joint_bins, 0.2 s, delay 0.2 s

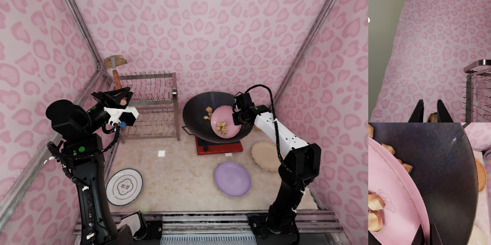R joints 14 108 102 -49 20 4, 484 -240 215, 59 -19 -78, 0 -97 24, 6. L joints 19 68 91 -6 60 70, 315 261 564, 75 -65 13, 3 -17 -99, 18. Camera -96 80 871, 66 0 -75, -3 -100 -3

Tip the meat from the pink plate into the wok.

136 123 117 140 140 117 0 128 128 128 128 128 128 0
